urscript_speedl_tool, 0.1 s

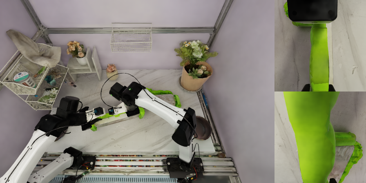R -37 688 383, 0 96 28, -29 -27 92, 22. L -206 669 323, 59 70 40, 28 29 -92, 18. Camera 894, -1 81 59, 100 1 0

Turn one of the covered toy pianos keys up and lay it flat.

speedl(in_tool([0.115, 0.129, 0.011, -0.66, 0.39, -0.57]), a=5) # right
rq_move(231) # right
speedl(in_tool([-0.072, 0.005, -0.085, 0.83, -0.20, -0.20]), a=5) # left
rq_move(238) # left
